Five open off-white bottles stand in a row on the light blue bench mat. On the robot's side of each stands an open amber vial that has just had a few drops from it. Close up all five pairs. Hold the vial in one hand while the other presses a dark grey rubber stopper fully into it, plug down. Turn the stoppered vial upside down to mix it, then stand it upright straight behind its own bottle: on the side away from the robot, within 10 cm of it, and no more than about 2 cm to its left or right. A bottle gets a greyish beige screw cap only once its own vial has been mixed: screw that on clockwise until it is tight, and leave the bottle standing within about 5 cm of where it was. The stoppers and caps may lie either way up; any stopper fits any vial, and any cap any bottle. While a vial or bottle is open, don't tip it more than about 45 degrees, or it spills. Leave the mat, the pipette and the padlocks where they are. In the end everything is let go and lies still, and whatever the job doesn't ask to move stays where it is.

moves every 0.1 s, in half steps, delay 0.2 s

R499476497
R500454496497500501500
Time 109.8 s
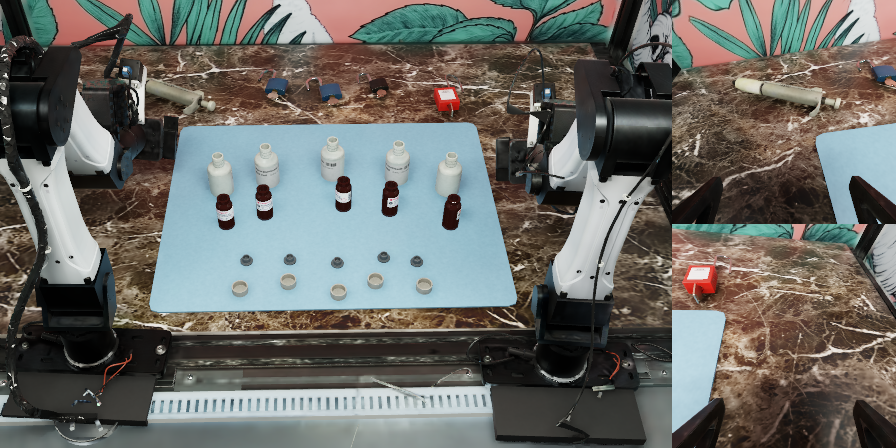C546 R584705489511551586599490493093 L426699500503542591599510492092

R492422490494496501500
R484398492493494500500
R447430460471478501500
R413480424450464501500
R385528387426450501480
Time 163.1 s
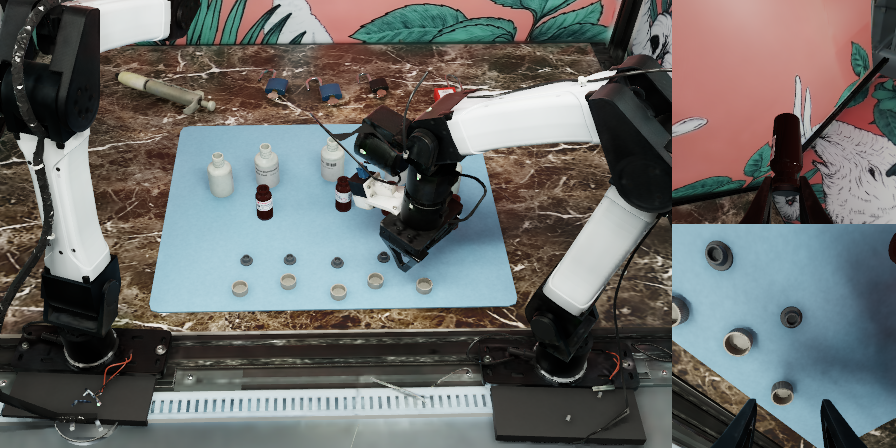C546 R531707430497600508566496575046 L477613524557468576547437438019

R517512477490496494500 L434344373596482476490
R513504482492496495500 L444374391575486479490
R515502481492496495500 L450392404562488480490
R517502480490496494500 L456408420548490483490
R518502478490496494500 L461418435537490486490
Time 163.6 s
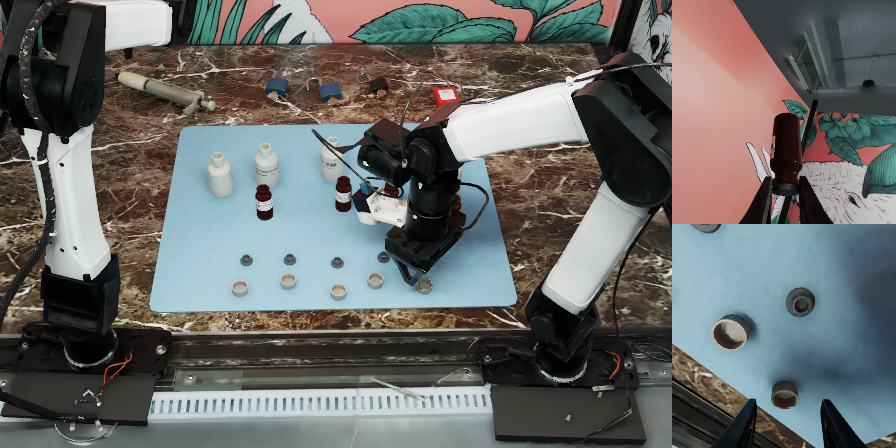C546 R532710428499600504564498576046 L471592511548429552546469417019

R516502482492498495500 L464426444532492487490
R515502484492498495500 L466430450526492488490
R511500490495500497500 L467432451526492488490
R506498494 L468434454525492487490
R504498498 L471436456524494489490
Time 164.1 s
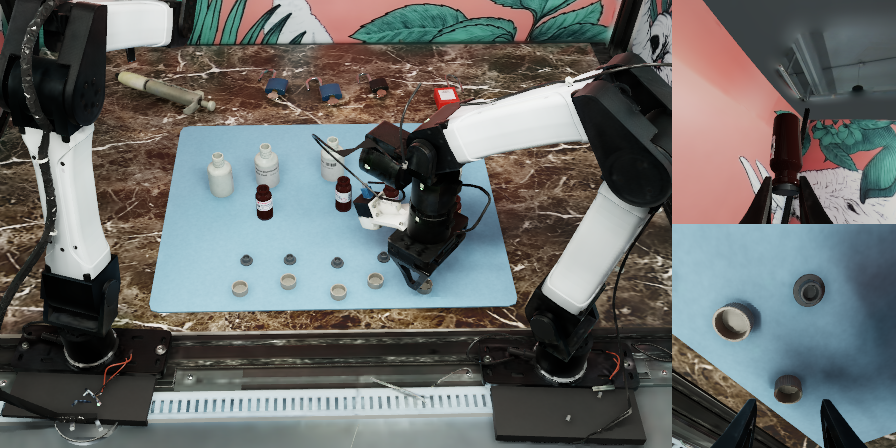C546 R534711426500600500563500578046 L469589508546424547546475415019

L478446460518496490490
L486462470512498496490
L491478480
L498486489
L499496497
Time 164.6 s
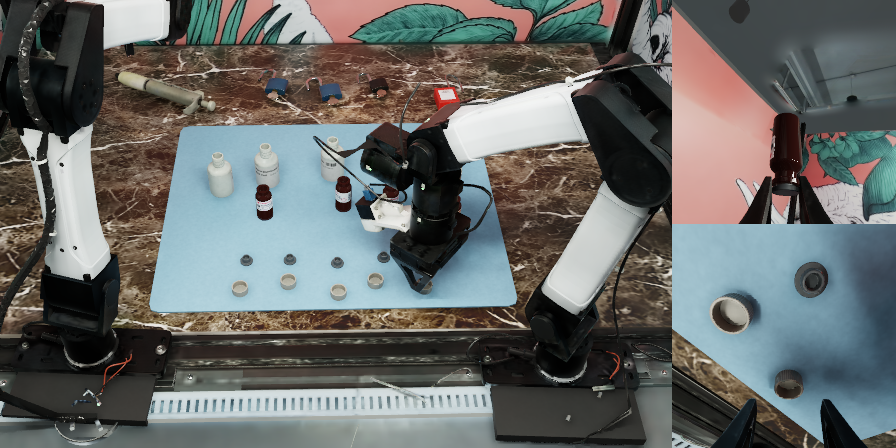C546 R534711426501600499563500578046 L466582503540418540548481414019

L503502502
L506506506
L504506505
L504506505
L504506505
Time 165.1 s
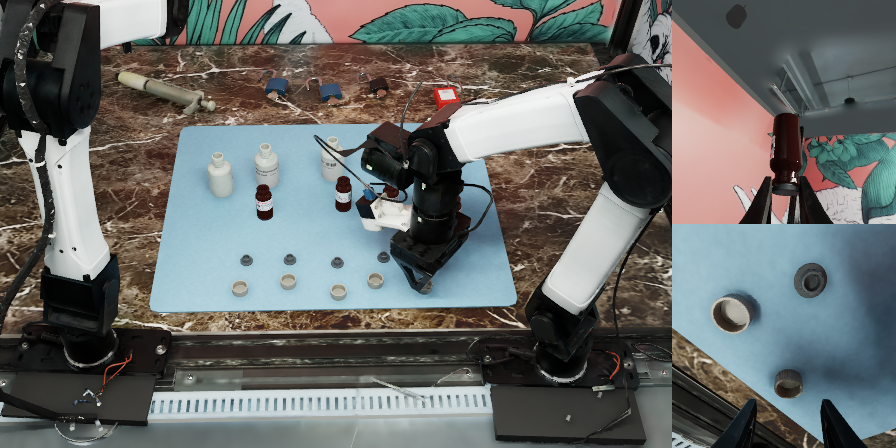C546 R534710426501600499563500578046 L465580502540417539548483414019

L504504505
L503504502
hold
hold
hold
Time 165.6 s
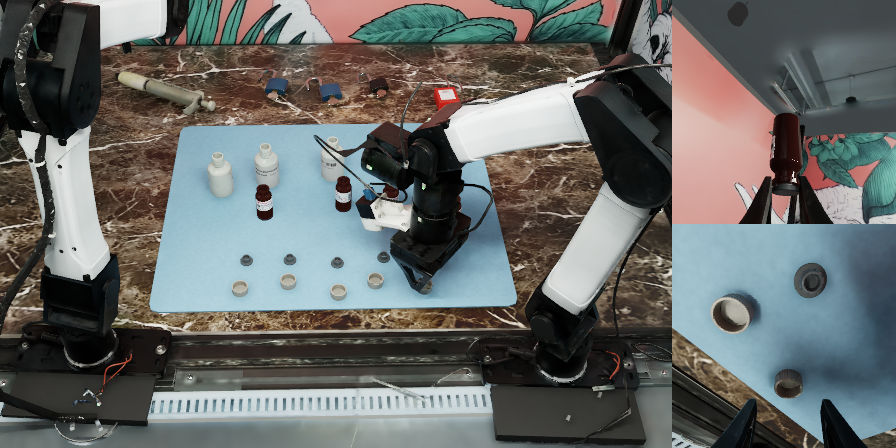C546 R534710426501600499563500578046 L465581502540418540548482414019

R499512502 L507520526485502502490
R499524502 L513538554471504505490
R498530503 L523568595449506510490
R495530504 L530592628432506514490
R492522505 L536628653412508515490
R492514505 L538656668399508517490
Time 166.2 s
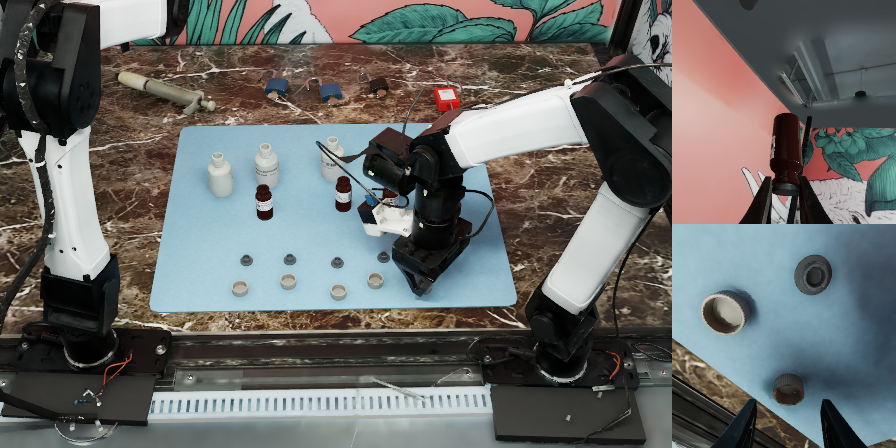C546 R535713425501600499563500577046 L467585509543425550548472417019

R494508506 L536700667387508518490
R496506502 L531732660377508519490
R497506501 L522756625372506518490
R497506501 L514762594372504516490
L503762547370502515490
